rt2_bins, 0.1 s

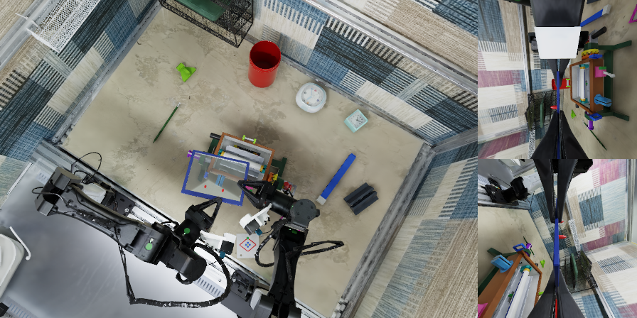R 256 -82 253, -10 100 0, 33 3 94, 3. L 178 -51 280, 93 -17 -32, -33 -3 -94, 3. Camera 163 -126 1189, 16 9 -98, 53 -85 0

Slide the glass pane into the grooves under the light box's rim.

0 128 128 128 128 128 128 255 128 128 128 128 128 128 255
